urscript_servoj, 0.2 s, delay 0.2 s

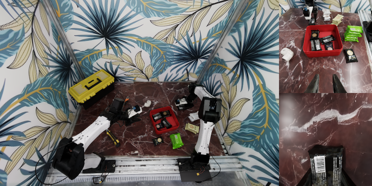R joints -10 132 106 -67 -12 -108, 430 -343 16, -4 20 -98, 99 13 -1, 42. L joints -26 76 50 -21 43 37, 251 53 174, 13 -83 -54, -99 -16 1, 22. Camera -109 70 895, 62 -3 -78, -2 -100 2
servoj([-0.1783, 2.3035, 1.8520, -1.1646, -0.2042, -1.8763]) # right
rq_move(131) # right
servoj([-0.4611, 1.3195, 0.8748, -0.3746, 0.7483, 0.6437]) # left
rq_move(190) # left

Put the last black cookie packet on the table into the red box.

servoj([-0.1730, 2.2519, 1.9243, -1.2682, -0.2016, -1.8226]) # right
rq_move(137) # right
rq_move(189) # left
